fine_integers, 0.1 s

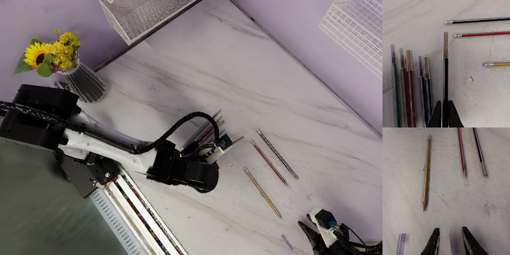R 358 -251 38, 6 71 -71, 100 -10 -1, 28. L 276 60 63, 67 -8 -74, -15 -99 -3, 5. Camera 139 -3 779, 19 23 -96, 77 -64 0
35836,-25147,3795,-18537,-16789,-7611,2796,27636,5955,6342,29004,-2335,11220,505

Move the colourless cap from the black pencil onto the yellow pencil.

35856,-25140,3809,-18532,-16784,-7624,2818,29340,3237,6839,27352,-5629,11068,0
